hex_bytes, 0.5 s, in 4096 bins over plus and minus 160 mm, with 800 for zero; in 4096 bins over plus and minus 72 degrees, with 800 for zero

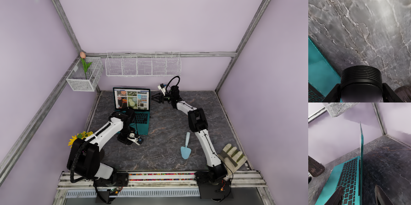R -8 772 679, -100 6 3, 6 47 88, 49. L -173 803 340, -1 100 -2, -45 -2 -89, 58. Camera 900, 0 78 63, 100 0 0

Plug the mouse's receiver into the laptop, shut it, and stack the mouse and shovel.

81081796E7F780080274280C7FC8027FE7FE80DCC7
